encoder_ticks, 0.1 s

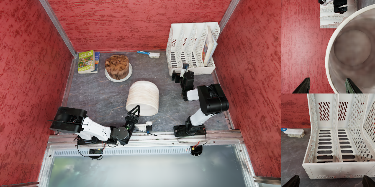R joints 4 89 21 51 7 2, 393 -306 114, 95 -9 -30, -8 -100 3, 89. L joints -102 81 17 66 -75 92, 101 17 196, 88 -47 0, 0 1 -100, 49. Camera -198 18 957, 46 -3 -89, -8 -100 -1
2088,3064,2291,2623,2131,2069,89,884,2965,2241,2794,1197,3094,49

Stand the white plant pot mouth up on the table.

2088,3064,2291,2623,2131,2069,89,928,2986,2258,2796,1238,3091,49
